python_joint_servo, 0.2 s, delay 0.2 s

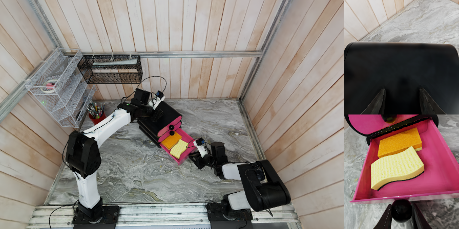R joints 11 82 15 25 -33 -5, 270 -162 42, 51 65 -56, 61 -73 -31, 31. L joints -28 112 98 -30 12 12, 463 20 198, 51 -51 -69, -70 -71 0, 47. Camera -123 -49 880, 64 0 -77, -2 -100 -1
right.servo_j([0.183, 1.428, 0.257, 0.433, -0.575, -0.094])
right.gripper.move(0.031)
left.servo_j([-0.489, 1.957, 1.705, -0.529, 0.209, 0.206])
left.gripper.move(0.047)

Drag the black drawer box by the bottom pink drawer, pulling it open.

right.servo_j([0.135, 1.390, 0.248, 0.345, -0.596, -0.078])
right.gripper.move(0.054)
left.servo_j([-0.491, 1.969, 1.706, -0.551, 0.207, 0.211])
